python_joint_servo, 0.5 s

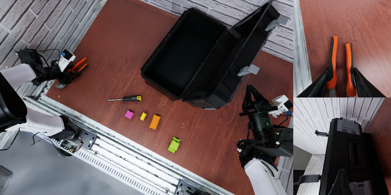R joints -6 90 38 52 -41 90, 434 -245 228, 83 56 -2, -2 0 -100, 0. L joints 51 95 40 -21 34 63, 255 467 15, 56 -19 -80, -29 -96 2, 55. Camera 143 3 754, 20 10 -97, 44 -90 -1
right.servo_j([-0.103, 1.576, 0.667, 0.906, -0.712, 1.577])
right.gripper.move(0.000)
left.servo_j([0.891, 1.650, 0.705, -0.367, 0.601, 1.100])
left.gripper.move(0.055)

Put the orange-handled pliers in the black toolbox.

left.servo_j([0.878, 1.534, 0.792, -0.557, 0.571, 1.081])
left.gripper.move(0.015)
